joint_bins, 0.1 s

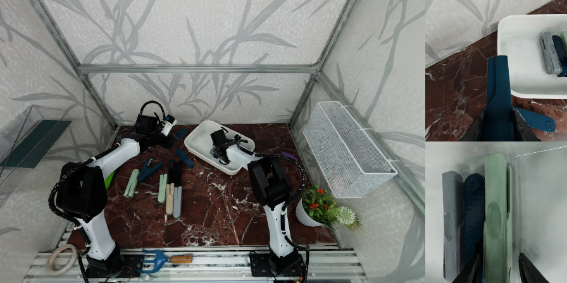R joints 25 126 92 -26 17 63, 496 -128 35, 55 -6 -83, -58 -75 -33, 41. L joints -13 112 87 -18 16 13, 514 134 147, 62 -43 -66, -56 -83 1, 30. Camera -47 -60 795, 64 0 -77, -1 -100 0

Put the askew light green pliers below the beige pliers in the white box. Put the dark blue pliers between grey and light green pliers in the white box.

129 124 131 120 129 129 111 128 128 133 124 128 128 64
